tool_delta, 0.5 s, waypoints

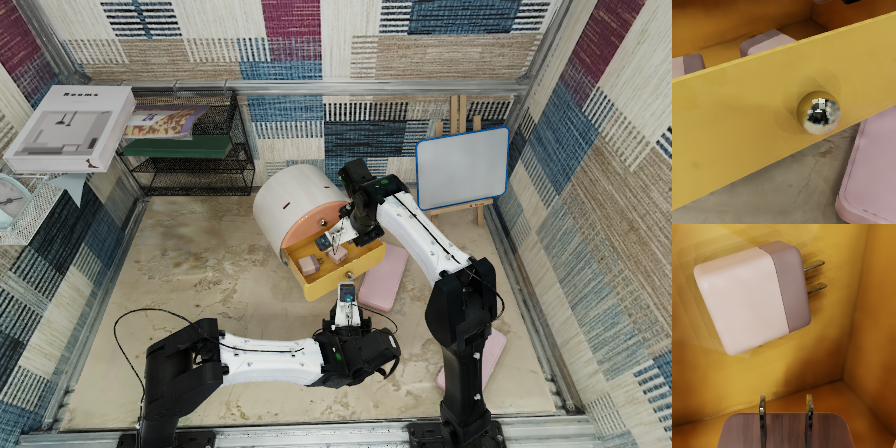R 46 711 545, -15 93 34, -50 -37 78, 41. L 20 760 376, -4 35 94, 100 1 4, 21. Camera 889, 0 78 63, 100 0 0

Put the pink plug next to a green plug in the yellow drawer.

R494484538529492498479 L500500500500500500499
